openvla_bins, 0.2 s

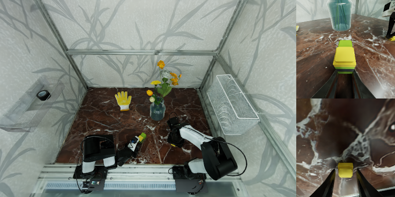R 184 319 859, 1 62 79, 89 36 -29, 49. L -69 321 867, 55 -31 78, 80 47 -38, 31. Camera 886, 0 -64 -77

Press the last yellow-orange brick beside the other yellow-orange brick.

128 128 128 128 128 128 133 128 126 127 131 129 125 51
